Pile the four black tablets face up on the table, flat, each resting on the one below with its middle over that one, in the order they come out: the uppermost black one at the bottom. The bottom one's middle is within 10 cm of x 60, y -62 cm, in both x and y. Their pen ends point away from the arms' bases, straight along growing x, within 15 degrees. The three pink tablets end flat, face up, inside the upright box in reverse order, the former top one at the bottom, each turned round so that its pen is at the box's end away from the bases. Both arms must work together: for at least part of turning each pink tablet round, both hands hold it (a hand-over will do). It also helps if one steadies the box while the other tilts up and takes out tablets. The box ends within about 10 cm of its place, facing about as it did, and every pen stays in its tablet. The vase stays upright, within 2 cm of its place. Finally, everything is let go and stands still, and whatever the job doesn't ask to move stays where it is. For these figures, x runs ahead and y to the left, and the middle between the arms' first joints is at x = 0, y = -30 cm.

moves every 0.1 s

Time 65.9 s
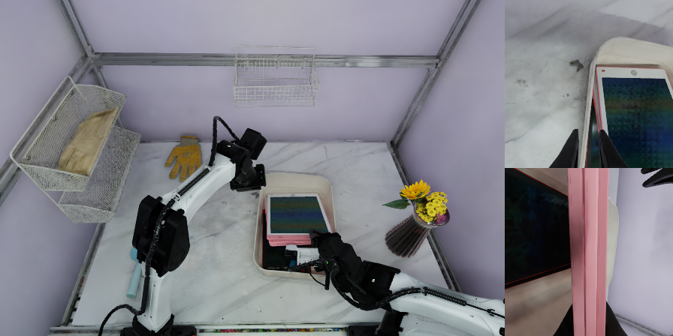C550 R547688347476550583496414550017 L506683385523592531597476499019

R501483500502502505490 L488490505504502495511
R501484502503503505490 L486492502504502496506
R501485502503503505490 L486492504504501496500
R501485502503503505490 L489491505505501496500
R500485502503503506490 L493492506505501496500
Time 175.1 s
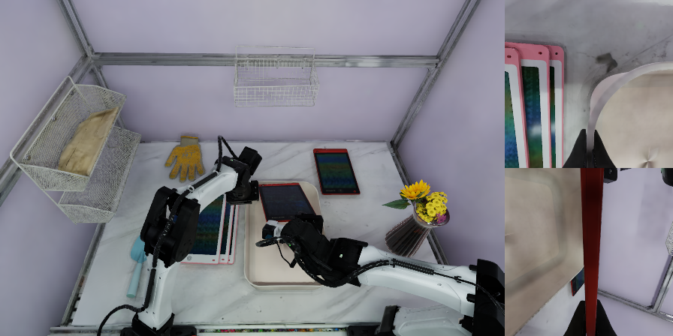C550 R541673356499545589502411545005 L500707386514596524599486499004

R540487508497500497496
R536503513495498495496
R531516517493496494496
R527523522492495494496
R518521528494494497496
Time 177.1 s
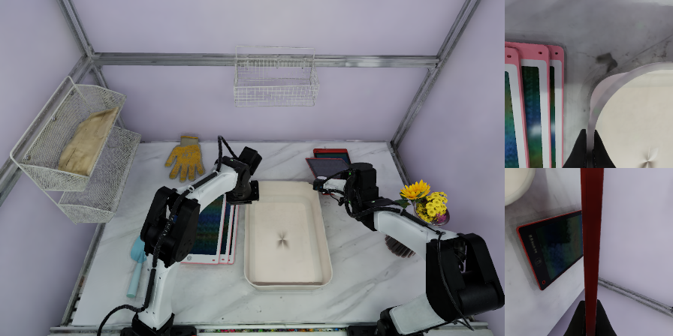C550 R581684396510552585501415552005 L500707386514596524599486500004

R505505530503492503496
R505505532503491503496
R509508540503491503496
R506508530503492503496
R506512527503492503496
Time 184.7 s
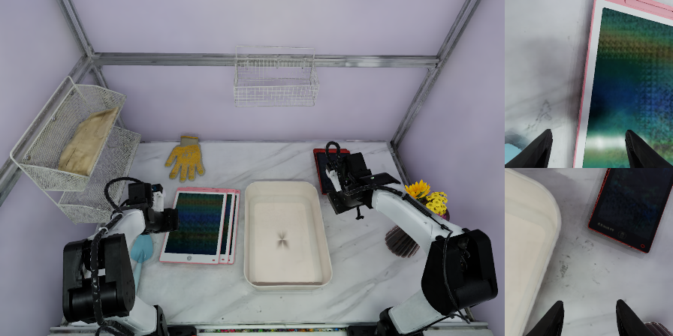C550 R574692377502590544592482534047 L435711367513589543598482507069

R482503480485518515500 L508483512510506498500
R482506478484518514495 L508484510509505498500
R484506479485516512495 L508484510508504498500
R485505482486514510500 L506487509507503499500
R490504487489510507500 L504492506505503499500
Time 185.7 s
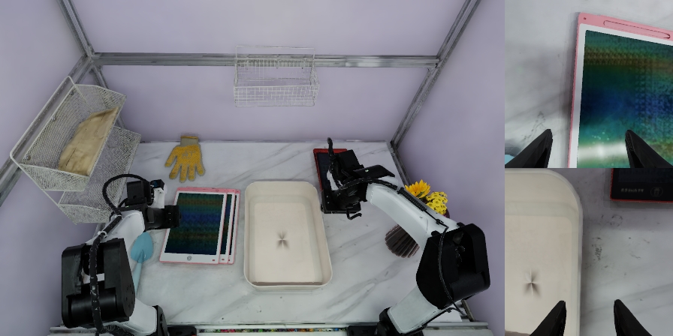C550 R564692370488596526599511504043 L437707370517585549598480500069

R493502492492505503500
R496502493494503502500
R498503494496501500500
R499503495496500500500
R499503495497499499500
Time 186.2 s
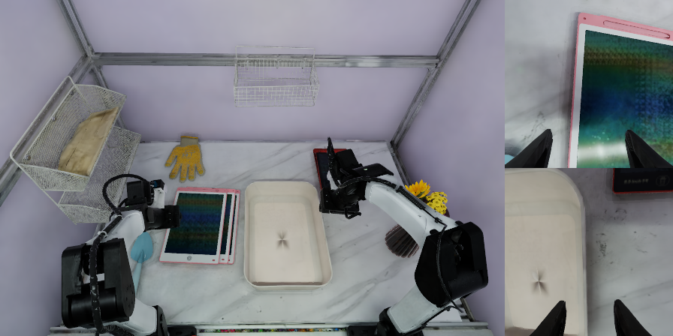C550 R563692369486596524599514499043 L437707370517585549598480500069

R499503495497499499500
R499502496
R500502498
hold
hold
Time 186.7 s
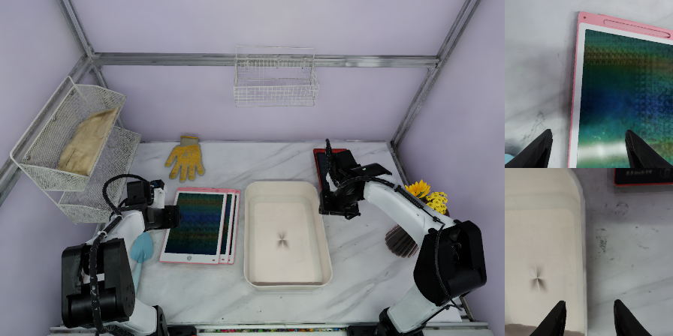C550 R563693367487597521599513499043 L437707370517585549598480500069

hold
hold
R496511505500500500489 L502511502
R492520509500500500489 L504520503
R491522509500499500494 L504523503
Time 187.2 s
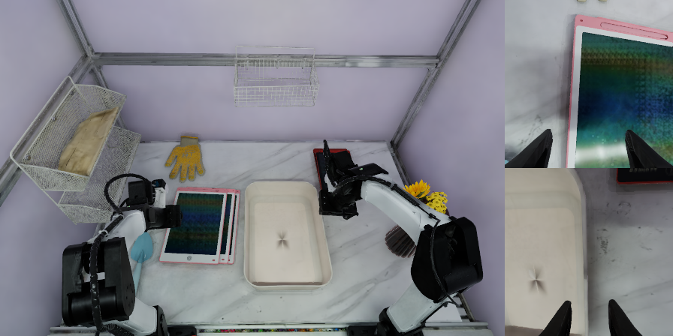C550 R562695368487597519599513500033 L438708371518585550598480499069

R493523509 L502527499
R496521507 L499524498
R498521505 L498521499
R498520504 L498519499
R498516503 L498517498
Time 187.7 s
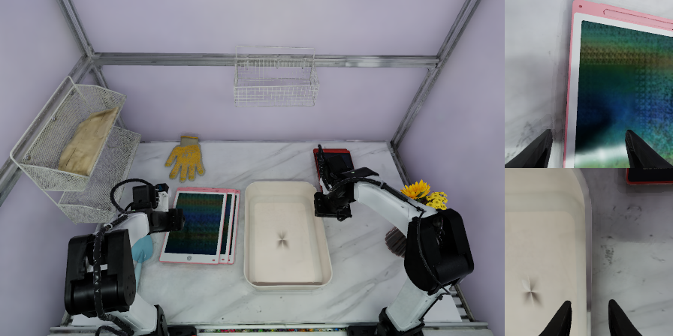C550 R560701371487597519599513500033 L439713371518585550598480499069

R498513502 L498514497
R499513502 L499512497
R499514501 L499511496
R499516501 L499512495
R499515500 L499512495
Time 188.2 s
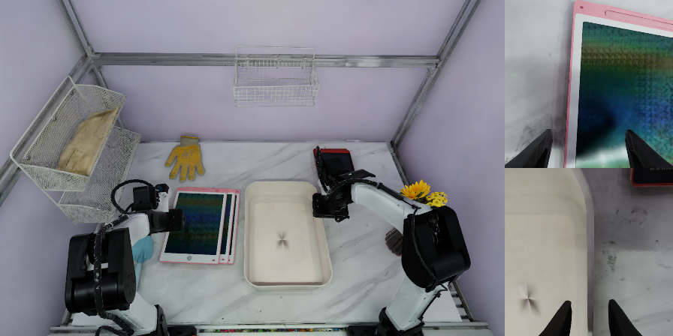C550 R559705372487597520599513501033 L439715372518585550598480499069

R500511499 L499510495
R500508499 L499506497
R501507498
R501507498
R501507497
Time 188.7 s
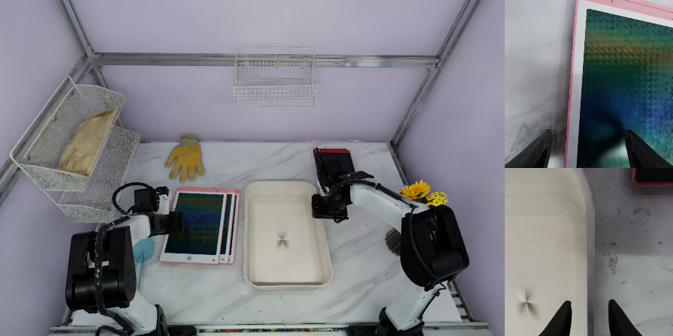C550 R559706372487597520599513500033 L438717371517585549598480500069

R501505498
R500502499
hold
hold
hold
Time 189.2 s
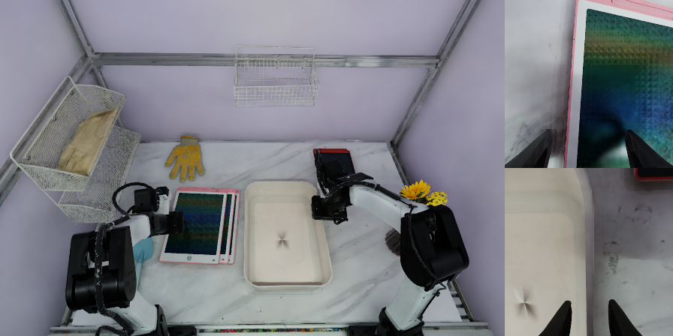C550 R559707372487597520599514500033 L438717371517585549598480500069

hold
hold
R501500500500500500468 L511500500500500499500
R500500500500500500468 L521499500500500497500
R500500500500500500487 L530498500500500495500
L532496502501499495500
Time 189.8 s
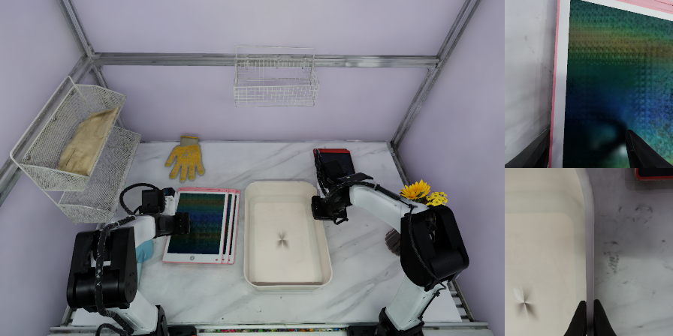C550 R559707372486597520599514500004 L443718370519586548598479499069

L533494503502498493500
L534492504502498491500
L533491504502498490500
L534490503502499489500
L532491503502499491500
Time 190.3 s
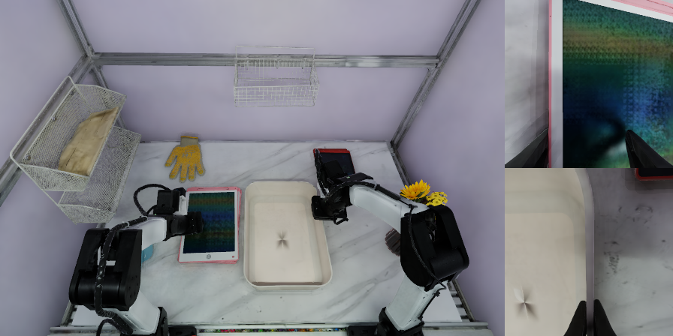C550 R559707372486597520599514500004 L455718370524584548596472502070

L531492503502500492500
R498500500 L528490502502502488500
R496500500 L526488502503503484500
R496500500 L520482503503504480500
R496500500 L519476503504505477500
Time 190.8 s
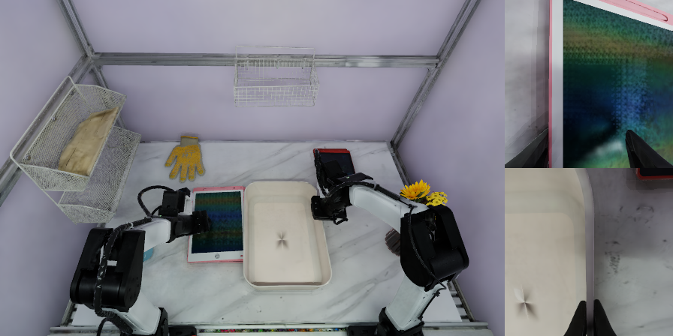C550 R559707371486597520599514500004 L461717370531582549593462504070

R496500500 L518466502504506474500
R497500500 L518458502505506471500
R498500501 L519449502505506469500
L520443501506506467500
L523441501505506466500
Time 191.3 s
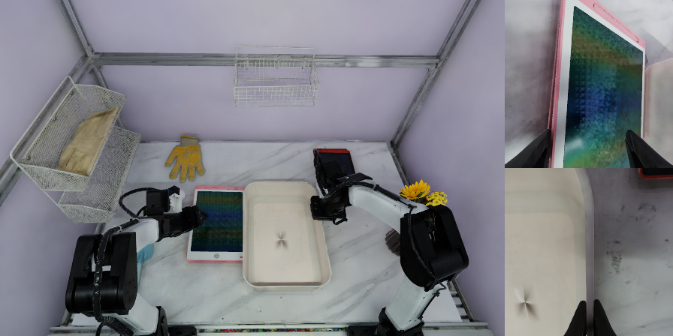C550 R558707371486597520599514500004 L460709370550571550579439506070

R499500501 L527440501505507465500
R500500501 L531448501504507471481
R501500501 L536452502505507476481
L541454502507509481471
L544457501507510483481
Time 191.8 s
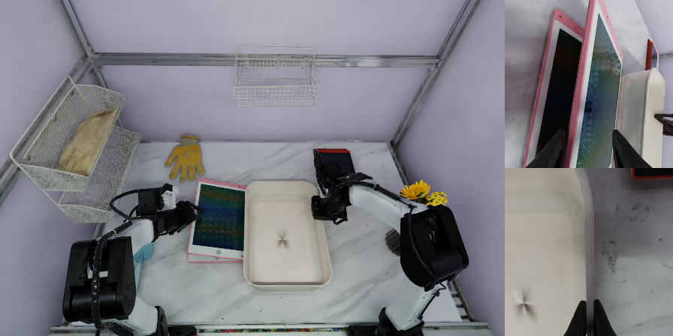C550 R559707372488597520599512499005 L462703372558561553567426512039

R498500501 L543460499507511486471
R497500501 L534465499506509490481
R498500500 L520471501506507492475
R499500500 L511478502505505494483
L505488501501502496489
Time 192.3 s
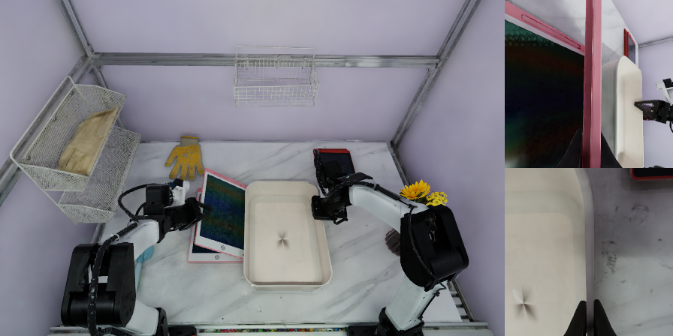C550 R560707372488597520599512499005 L471696371568553551562421501011

L503491501500500496490
L494480501500500496490
L484470500500501496490
L477460500500501496490
L472451500501501497490
L481443499503502498490
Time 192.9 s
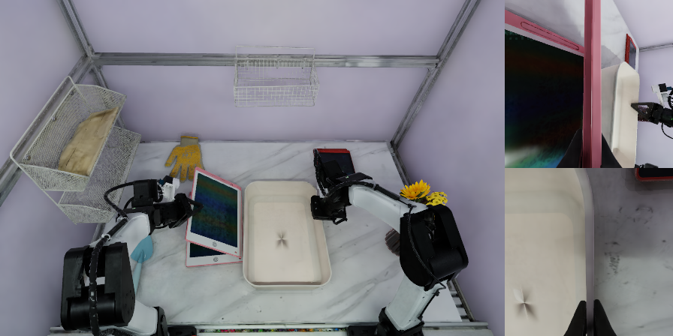C550 R559707372487597520599513500005 L463692372566556550561421509011

R502500499 L493438498505504498490
R502500499 L503437498508506497490
R502500499 L506445500510506496490
R502500499 L507448501511506496490
R502500499 L507450501511505496490
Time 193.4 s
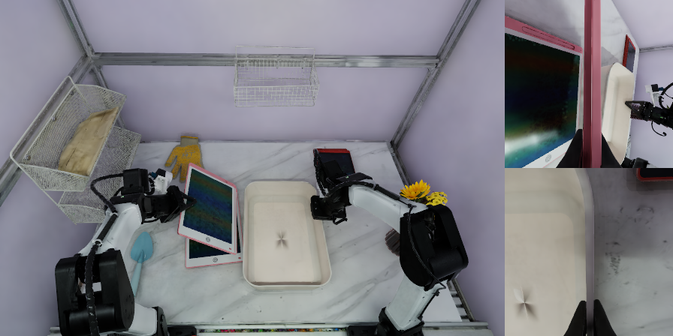C550 R559707372487597520599514500005 L460684371565559547561422512011

R502500499 L507447503512505496490
R502500499 L507445505513505496490
L507446505514505496490
L508448504514505496490
L508450503514505496490
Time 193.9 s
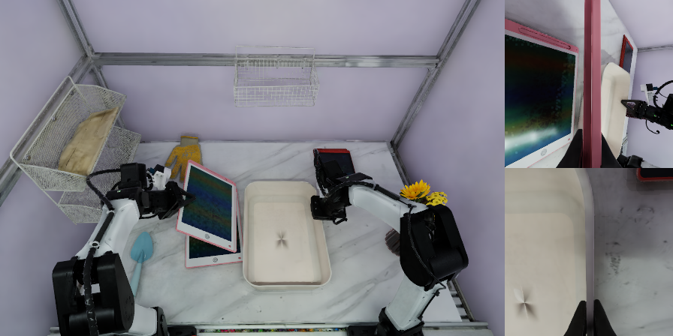C550 R559707372486597521599514500005 L460679370566560546561422514011

L508450503514505496490
L507449504514505496490
L507452504514505496490
L507454504514505496490
L508458504514505496490
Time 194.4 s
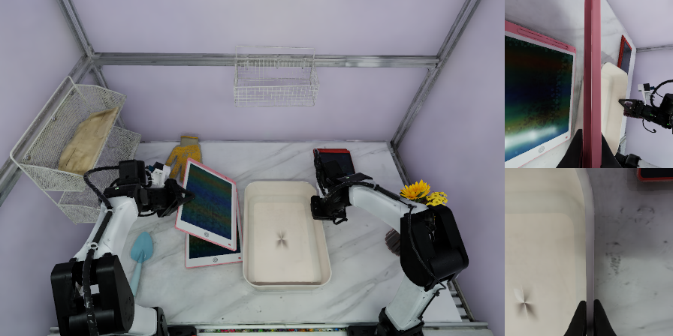C550 R559707372486597521599514500005 L460677371566560546561422514011

L508458504514505496490
L507458504515505496490
L507458504515505496490
L507461504514505496490
L508471502510505496490
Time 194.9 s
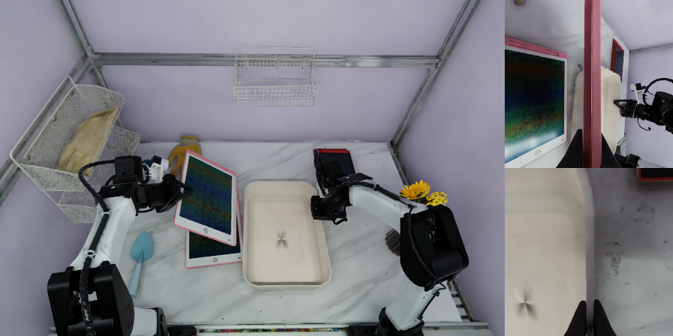C550 R559707372486597521599514500005 L461669371567555550561421506011

L507485501506504496490
L504496500502502497490
L502501500
L501503501
L500504500
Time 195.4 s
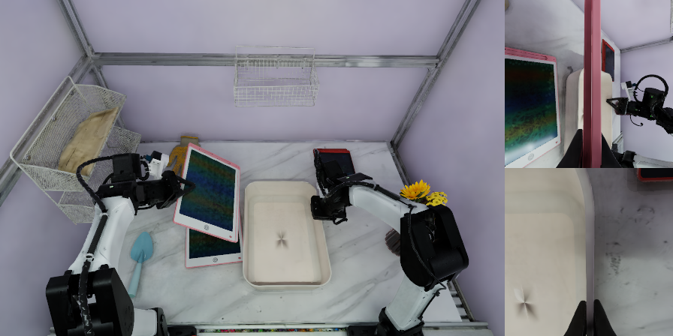C550 R559707372486597521599514500004 L462665372570551550559419501011

L500504500
L500505499
L500505499
L499505499
L499504499
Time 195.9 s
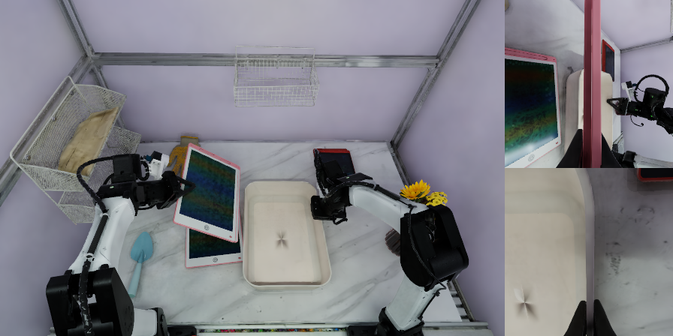C550 R559707372486597521599514500004 L462666372570551551559419501011

L500503499
L500502500
hold
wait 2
L499515504504499502490
L499530507508499504490
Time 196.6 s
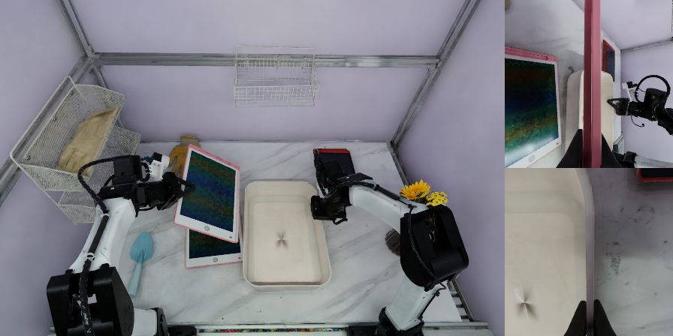C550 R559707372486597521599514500004 L462669372569551551559419501011

L498530507508498504490
L499529505507498505490
L500526507508498505490
L501528505507498505490
L501534502504498504490
